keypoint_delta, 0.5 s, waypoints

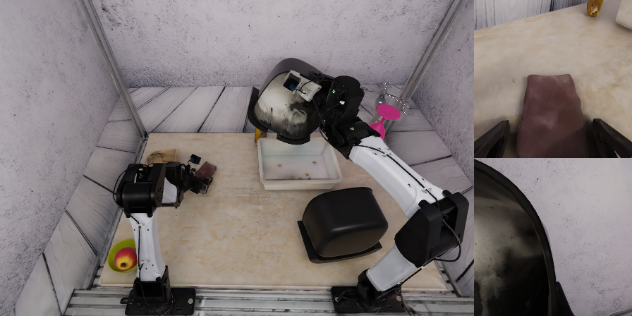R 205 415 665, -13 -6 99, 44 -90 1, 4. L -175 865 654, 46 49 74, 85 0 -53, 85. Camera 880, -2 76 65, 100 3 0

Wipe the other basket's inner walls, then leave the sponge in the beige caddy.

R487521496499559490507578499 L500500500504500498496500502
